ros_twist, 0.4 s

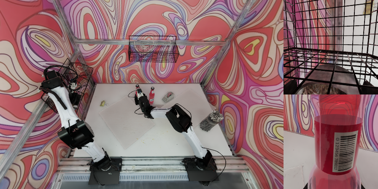R 514 102 106, 94 29 -17, 30 -95 6, 48. L 303 521 292, 29 27 -92, -4 -96 -29, 86. Camera -130 82 883, 64 -1 -77, -1 -100 1

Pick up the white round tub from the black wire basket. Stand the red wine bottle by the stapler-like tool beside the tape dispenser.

right_twist: {linear: {x: 0.000, y: 0.000, z: 0.044}, angular: {x: 0.05, y: -0.05, z: 0.00}}
right_gripper: {position: 0.040}
left_twist: {linear: {x: 0.002, y: -0.001, z: 0.001}, angular: {x: 0.00, y: 0.00, z: 0.00}}
left_gripper: {position: 0.081}
